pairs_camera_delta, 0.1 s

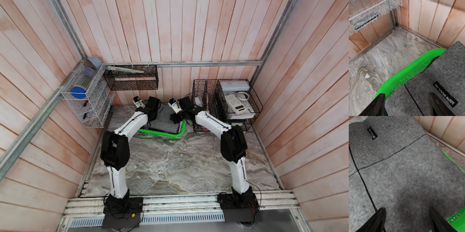R -2 1 951, -50 8 86, 72 -51 46, 57. L -227 -19 936, -56 -8 83, 74 -49 45, 56. Camera 887, -1 -64 -77

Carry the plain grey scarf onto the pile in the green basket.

R: position x=+0 y=-17 z=-46 rotation rx=+4.7 ry=-1.7 rz=+2.3 | L: position x=-16 y=-1 z=-38 rotation rx=+2.7 ry=-0.8 rz=+0.2 grip=+1
